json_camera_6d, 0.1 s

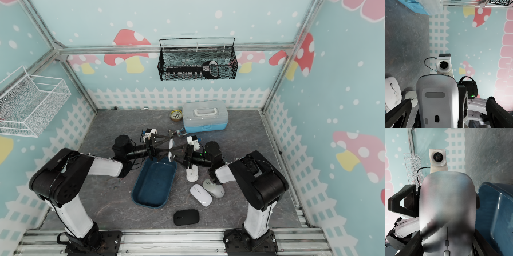R -83 117 725, -97 -14 18, 4 68 73, 55. L -113 80 739, 97 -19 18, 1 -65 -76, 93. Camera 797, 0 -63 -78
{"right": {"position": [-0.083, 0.117, 0.725], "rotation": [0.227, -0.720, 0.655, 0.041, 0.679, 0.733], "gripper": 0.055}, "left": {"position": [-0.113, 0.080, 0.739], "rotation": [-0.262, -0.732, 0.629, 0.009, -0.654, -0.756], "gripper": 0.093}}

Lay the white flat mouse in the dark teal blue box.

{"right": {"position": [-0.090, 0.104, 0.716], "rotation": [0.236, -0.753, 0.614, 0.014, 0.635, 0.773], "gripper": 0.014}, "left": {"position": [-0.101, 0.074, 0.740], "rotation": [-0.274, -0.734, 0.622, 0.002, -0.647, -0.763], "gripper": 0.093}}
